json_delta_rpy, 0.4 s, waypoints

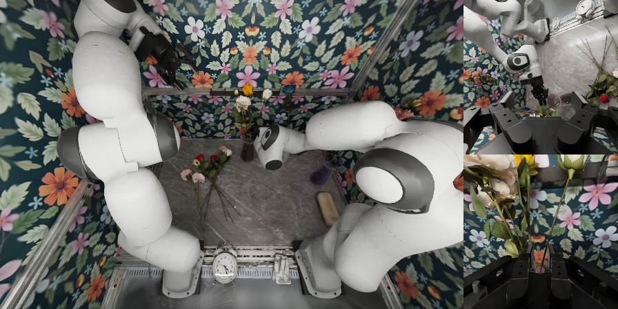R 581 -50 287, 96 11 -27, 9 -99 -8, 22. L 492 240 604, -31 -64 -70, 0 74 -68, 85. Camera -91 84 916, 61 0 -79, 0 -100 0

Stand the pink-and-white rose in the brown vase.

{"right": {"position": {"x": -144.4, "y": 18.9, "z": 54.3}, "rotation": {"roll": -0.1, "pitch": -0.4, "yaw": 4.1}, "grip": 0.54}, "left": {"position": {"x": -0.1, "y": 0.0, "z": 0.0}, "rotation": {"roll": -0.1, "pitch": 0.0, "yaw": 0.0}}}
